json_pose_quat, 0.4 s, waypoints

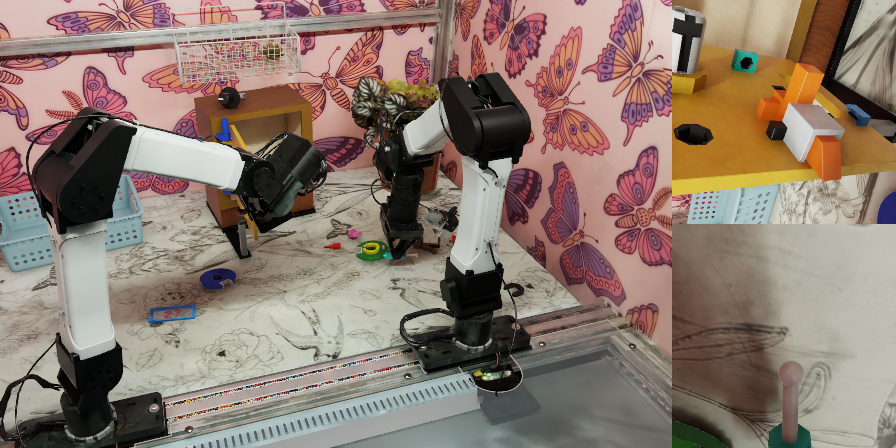R 267 -277 39, 9 6 -99, -98 16 -8, 12. L 290 -3 193, 89 4 -46, -42 -33 -84, 3. Camera -685 148 715, 82 -26 -51, -30 -95 0
{"right": {"position": [0.267, -0.277, 0.039], "rotation": [0.052, -0.649, 0.759, -0.009], "gripper": 0.012}, "left": {"position": [0.290, -0.003, 0.193], "rotation": [0.313, -0.702, 0.487, -0.414], "gripper": 0.003}}

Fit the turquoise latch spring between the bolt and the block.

{"right": {"position": [0.296, -0.252, 0.058], "rotation": [0.151, -0.770, 0.619, -0.047], "gripper": 0.000}, "left": {"rotation": [0.313, -0.704, 0.487, -0.411]}}
